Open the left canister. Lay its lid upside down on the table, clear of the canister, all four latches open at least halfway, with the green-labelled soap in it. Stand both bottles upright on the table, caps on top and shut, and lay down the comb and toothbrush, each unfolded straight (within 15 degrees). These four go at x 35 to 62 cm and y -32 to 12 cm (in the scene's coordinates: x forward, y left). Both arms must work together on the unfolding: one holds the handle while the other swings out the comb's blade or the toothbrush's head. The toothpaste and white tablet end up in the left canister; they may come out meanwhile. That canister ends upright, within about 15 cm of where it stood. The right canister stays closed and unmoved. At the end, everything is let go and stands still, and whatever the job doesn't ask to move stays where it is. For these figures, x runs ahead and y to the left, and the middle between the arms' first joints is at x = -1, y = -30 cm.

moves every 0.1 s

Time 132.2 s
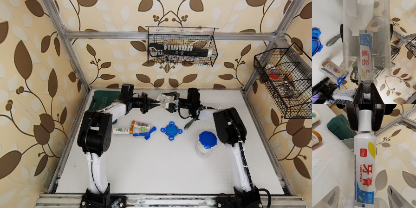C550 R510686415405511529509420559071 L509673398595526518510420559012

L504508507
L504509506
L504509506
L504509506
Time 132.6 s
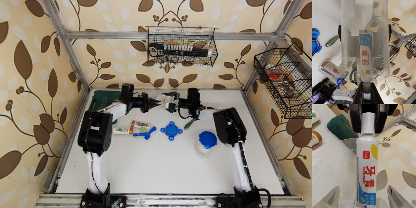C550 R510686415405511529509420559071 L509673399595525518510420559012

L503508505
L501505503
L500501502
L500499502
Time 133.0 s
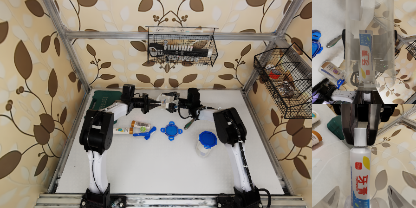C550 R510686415405511529509420559071 L510675400595526518510421560012

hold
hold
hold
hold
hold
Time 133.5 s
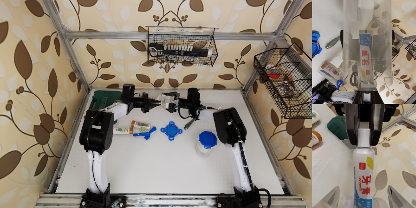C550 R510686415405511529509420559071 L510674400595526519510421560012

L500501499499500501514
L500501499499500501508
hold
L499502499
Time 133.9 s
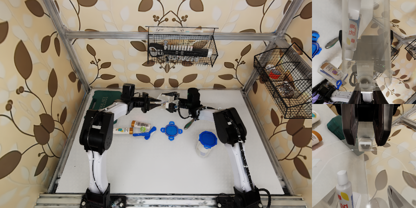C550 R510686415405511529509420559071 L510674400595526519510420560020

L499502498
L500501499
hold
hold
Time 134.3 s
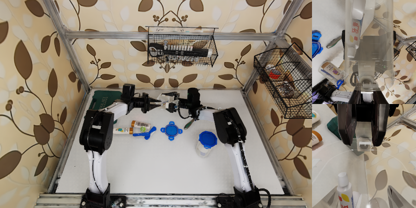C550 R510686415405511529509420559071 L510675400595527518510421561020

hold
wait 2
L500501498499501500500
L500503496
L493498490498502501500
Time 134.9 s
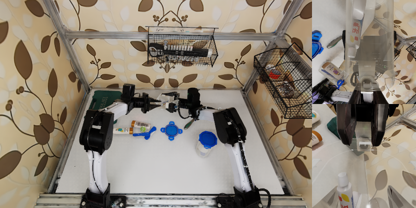C550 R510686415405511529509420559071 L510675400595527518511421561020

L487494484499503501500
L476499475499504506500
L468501466501505509500
L465503469505508515500
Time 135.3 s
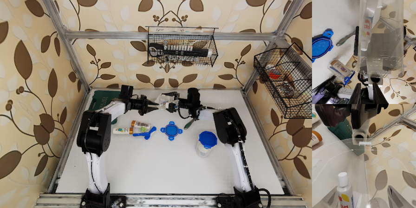C550 R510686415405511529509420559071 L506676395593533515517423561020

L468507475508512520500
R501499504498503501490 L474514482510514524507
R503500508496506502490 L477519485511515526507
R499480503492512504490 L475531485509515528507
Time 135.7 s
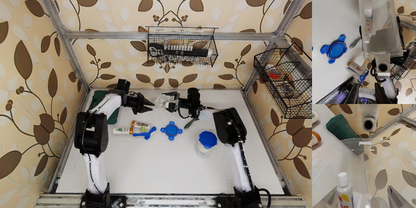C550 R510686416406511531511421561071 L499675392586551511542420544027

R496461497490517506490 L473538485507514530500
R488439480488520510490 L473536485507514530505
R481413469490522514490 L474531487508514530500
R482410463491525518490 L474528489509514530506
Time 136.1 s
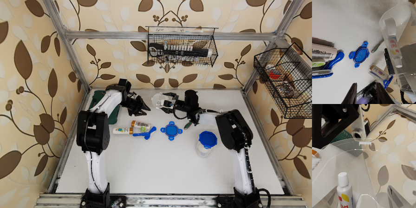C550 R505675407411512544525432569071 L492683390569572507567432529033

R488421463490528520490 L476527490509514531500
R501454460484531520490 L477527489509514531506
R510482459479533519490 L476525491510514531500
R521497457477534518490 L474523492510513530505
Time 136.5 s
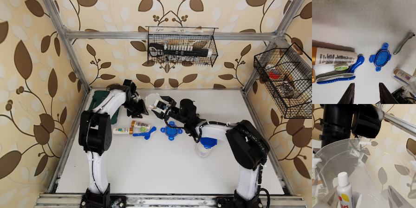C550 R500663388421509561549449571071 L487690389548587508587452510040

R526496456479535519490 L473522492511513530500
R533487454483533522490 L473520491511512530505
R537480453486532525490 L474515493513512530500
R542491457488530525490 L478511492513512528506
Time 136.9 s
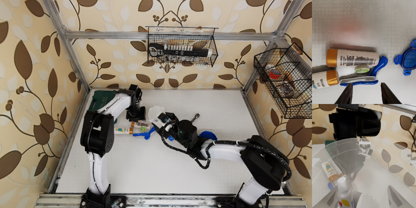C550 R505666368436514576571471565071 L482699385523597510597478493046

R545504463489528525490 L480511490512512525500
R549525468488527522490 L483510488509509520500
R552539471487526520490 L486508489506507515500
R545536470491521519490 L489502494505503510500
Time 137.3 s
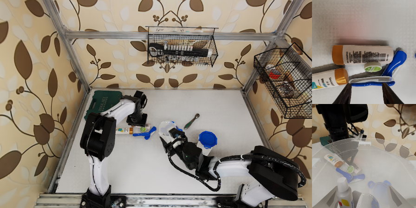C550 R516679353451519585585490552071 L479704381507599514598496481049

R536527469494516519490 L491496498504501506500
R524523481498512516490 L493494499503500503500
R516528493500509510490 L493493498503499502500
R513532502500508504490 L494493497
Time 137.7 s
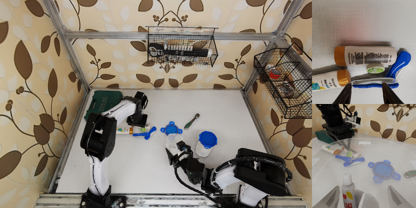C550 R523693346456522587589498546071 L479704382504599516598499480049

R511530503500507501490 L494493496
R508514503501505503490 L495495497
R506505503502505504490 L497498498
R507503502501504502490 L498501498
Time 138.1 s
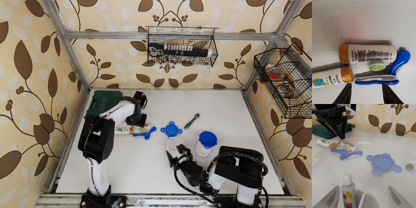C550 R524700346457522588590499544071 L478702381503598518598501480049

R507503502501504500490 L499503498
R507503501501503499490
R507503501501503499490
R507502501501503499490
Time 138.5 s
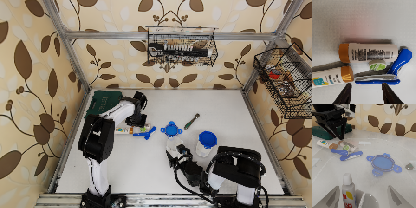C550 R524700346457521588590500544071 L477703381503598518598501480049

R508502501500503499490
R507502501500503499490
R505502501
R504502501
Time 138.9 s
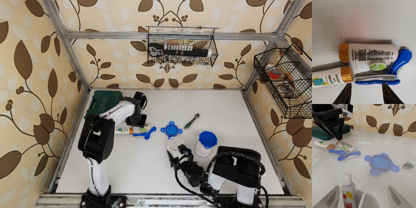C550 R525700346459521589591499542071 L477703381503598518598501480049

R502502500
R501502500
R501502500
R500502500
R500502500
R500502500
R500502500
R500502500
R500502500
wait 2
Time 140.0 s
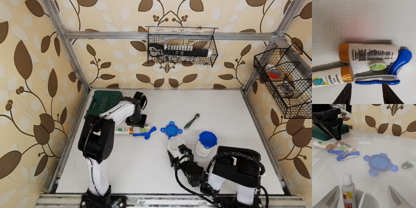C550 R525700346460521589591499541071 L477703381503598518598501480049

R500502500500500499514 L510505503
R500502500500500499509 L520510506
R500501500500500499506 L519510506
L514509506
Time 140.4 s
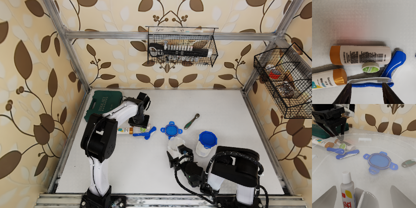C550 R526701346460522589591498541080 L482704381503598518598500480049

R499497500501500501514 L505505506
R499497500501500501514 L501501506
R499496500501500501508 L501501507
R499497500 L501501506
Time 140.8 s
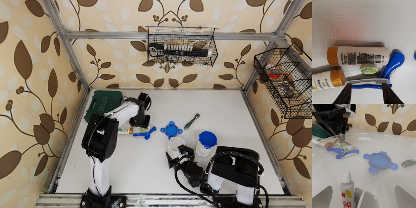C550 R526701346460522589591498541093 L482704381504598518598500480049

R499497500 L500502505
R499497500 L499503502
R499497500 L499503501
R499497500 L500501500
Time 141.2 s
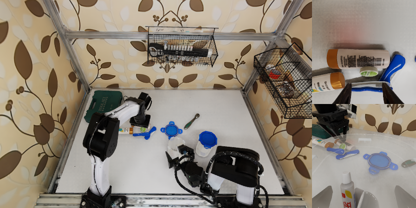C550 R526701346460522589591499541093 L482705382503598518598501480049

R501499501500501500500
R502500501
R507500496499502498500
R511500491499503498500
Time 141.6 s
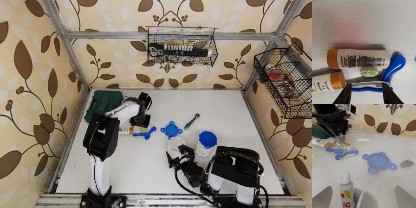C550 R526701346461522590592498540093 L482705382503598518598501480049

R517506480497502491500
R520513473495500486500
R519500476495500487500
R518486482496501488500
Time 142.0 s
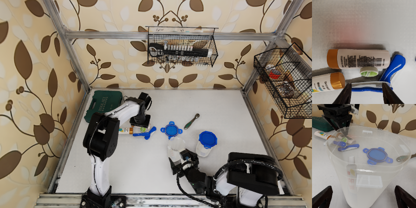C550 R529698338461526588590492542093 L482705382503598518598501480049

R511461490498502497500
R506447493500502502500
R501453496500501503500
R499462498500501502500
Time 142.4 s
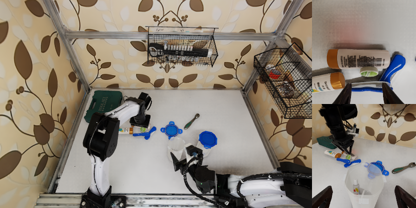C550 R530678336459518589591501542093 L482705382503598518598501480049

R501486499498501498500
R501500499498501496500
R501504499498500496500
hold
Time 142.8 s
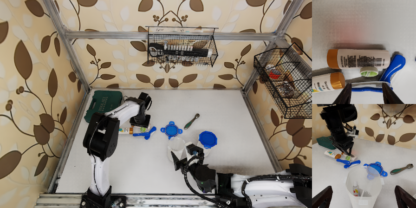C550 R530676336460520589591499541093 L482705382503598518598501480049

hold
R499498500
R498496500
R498495500
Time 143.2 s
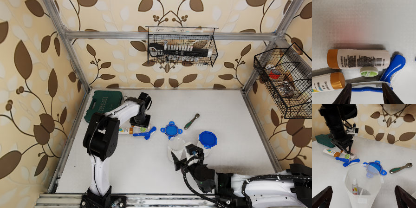C550 R530677336460522589591497541093 L482705382503598518598501480049

R499496500
hold
hold
hold
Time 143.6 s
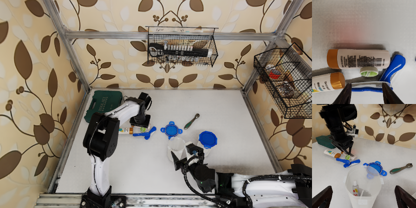C550 R530676336460521589591498541093 L482705382503598518598501480049

hold
R499502499497495497500 L501502502
R500503498494490493500 L502504504501500499500
R500505497492485490500 L504506506502500498500
R500508496491483487500 L505509508503500498500
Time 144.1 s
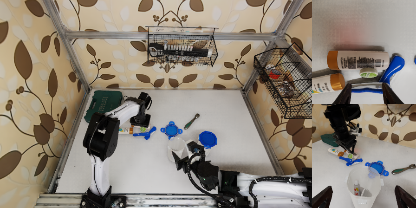C550 R531674336454526585588499548093 L483705383504598520598500480049

R510503505490481488491 L504520503501500499500
R521494515490481490491 L503531497
R533489524490483493487 L500536493496500501500
R532492523490481493491 L499534492496500502500
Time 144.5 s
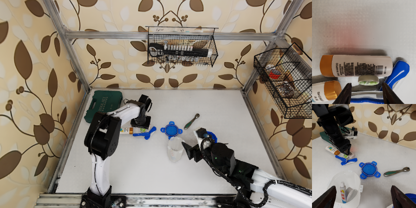C550 R542668345450533580585499553079 L483711384504598520598500481049

R531503520488479490488 L500524495
R531509518487479489493 L500518495498501501500
R533501522488482492489 L500514495
R535492528490485494492 L500512495
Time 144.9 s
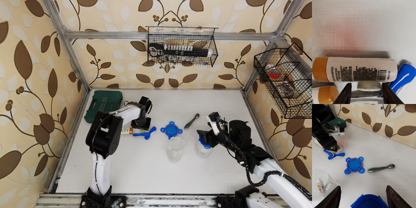C550 R559666358451546574583499556065 L483713384504598520598500481049

R528487525493488497493 L500512494
R520487521496490498500 L500512494
R504496506497490499500 L500512494
R497503498497492500500 L500512494
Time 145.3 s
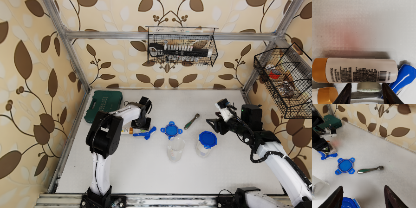C550 R567660367449550570581499559061 L483714383504598519598500481049

R495507495498493500500 L500510494
R497506496498495500500 L500506496
R497505497499496500500 L500502498
R497505498499497500500
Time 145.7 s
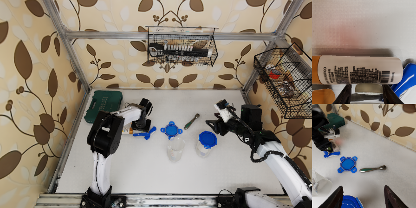C550 R566661365447550568579499562061 L483716382503598517598501481049

R498504499
R499504500
R500504500
R501503500
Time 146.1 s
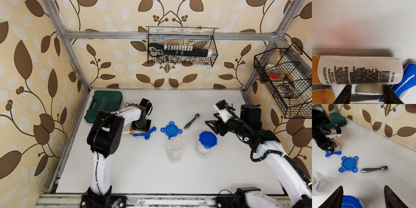C550 R566662365446551567577500563061 L483717382503598517598501481049

R501502500
hold
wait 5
L500499500500500500495
L500499500500500500495
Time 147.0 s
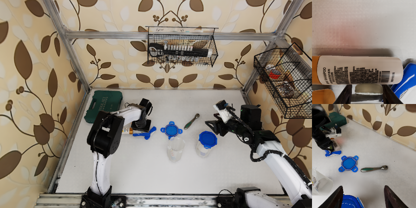C550 R566662365446551567578500563061 L483717382503598517598501480046

L500499500500500500494
L500499500500500500494
L500499500500500500494
L500499500500499499494
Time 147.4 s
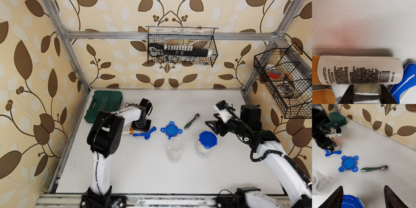C550 R566662365446551567578500563061 L483717382503598517598501480039

L500499501500500499494
L500499501500500499494
L500499500500500500495
L501499500500499500495
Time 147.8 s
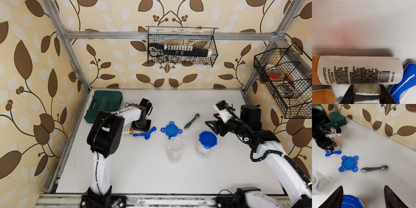C550 R566662365446551567578500563061 L483717382503598517598501480036

L501499501500499499507
hold
hold
hold
L498489495498499501500
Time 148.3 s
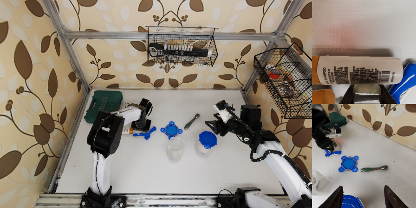C550 R566662365446551567578500563061 L483717382503598517598501480036

L495479489495499502500
L502466493497500501500
L511454501501500499500
L532462502502504499500
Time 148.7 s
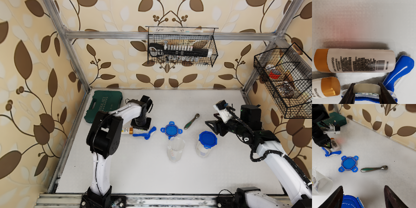C550 R566662365446551567578500563061 L483711381501599514598502480036

L550476497500508499500
L561492490497511501500
L562507487494511503500
L561514489493510504500
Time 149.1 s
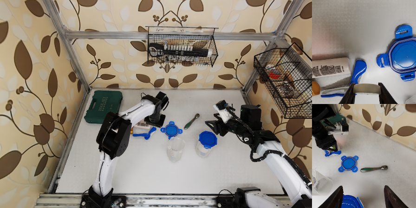C550 R566662365446551567578500563061 L505703381505598517594501466036

L560513493495510503500
L551507498497508501500
L541504499499506500500
L520505498
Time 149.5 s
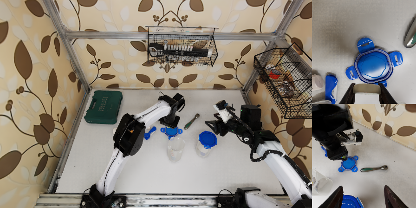C550 R566662365446551567578500563061 L523704382507598516590501457037

L507506497
L499508497497499502500
L499507498497499502500
L500507500
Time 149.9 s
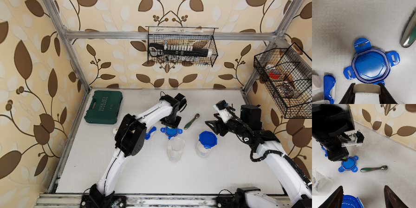C550 R566662365446551567578500563061 L523704381506599515590501456037

L500507500
L499507499
L499504499
hold
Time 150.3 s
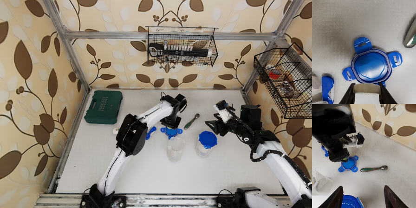C550 R566662365446551567578500563061 L523706381505599514590502457037

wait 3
L501506498498500500500
L502513496496500502500
L503518497495500502500
L503519497495500503500
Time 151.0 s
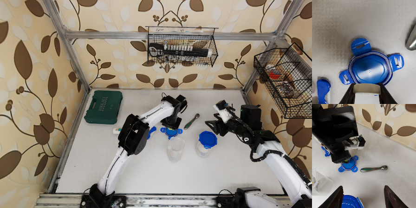C550 R566662365446551567578500563061 L524709381504599511590501457037

L502516497495500502500
L502511497496500501500
L502505497
L501504497
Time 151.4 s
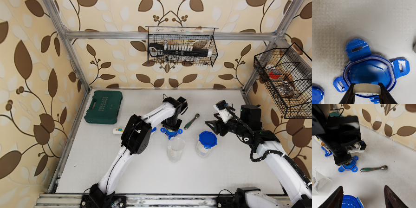C550 R566662365446551567578500563061 L525714381503600507590501457037

L500506497
L500508497
L499509497
L499510497499500501500
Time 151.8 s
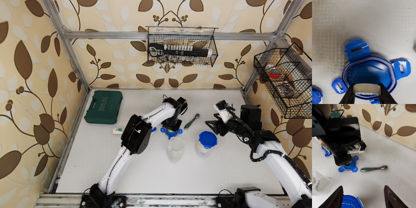C550 R566662365446551567578500563061 L525715380503600507590500457037

L499508497
L500506498
L499506498
L499506497
L499505497
L499505497
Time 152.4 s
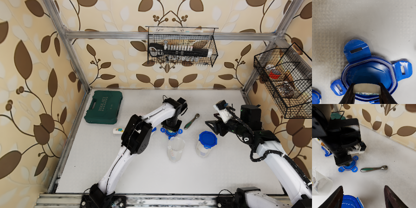C550 R566662365446551567578500563061 L525715380503600507591500458037

L499504497
L499504497
L499504497
L499504497
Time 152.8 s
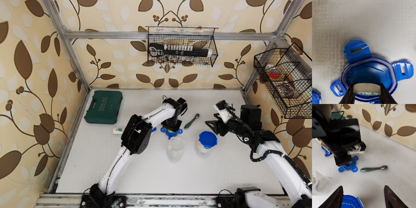C550 R566662365446551567578500563061 L525716380503600507591500458037

L499504497
L499503497
L498503497
L498503497
L498503497
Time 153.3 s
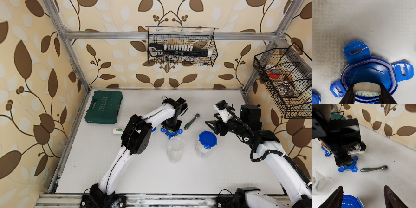C550 R566662365446551567578500563061 L525716381503600507591500458037

L498503497
L498502496
L498502496
L498502496
L498502496
L498501496
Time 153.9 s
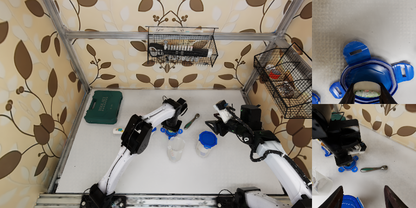C550 R566662365446551567578500563061 L525716381503600508591500458037

L498501496498500502514
L498501497498500502509
hold
hold
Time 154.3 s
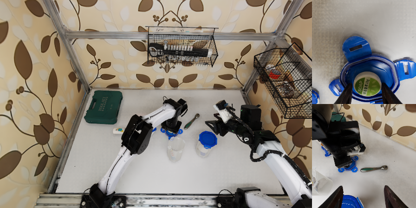C550 R566662365446551567578500563061 L524716379501600506590501457046

L501500503
L501500503
L501500503
L501500503
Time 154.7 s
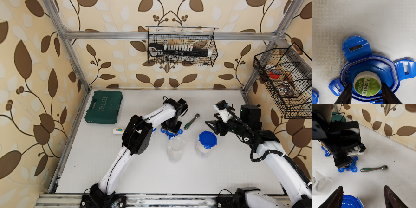C550 R566662365446551567578500563061 L524716379501600505590501457046

L501500503
L501500503
L501500503
L501500503
L500500503
L499493502502500499500
L498487501
L500473502505500498500
L501459504508500497500
L501444502510507495500
L501428500512514493500
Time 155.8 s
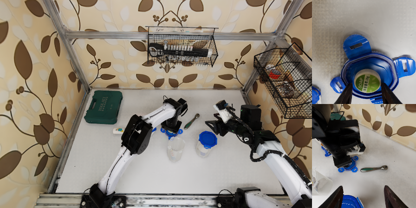C550 R566662365446551567578500563061 L524714379501600506590501456046

L482427502511524494500
L465433504509531496500
L446453505506536499500
L433468509504537501500
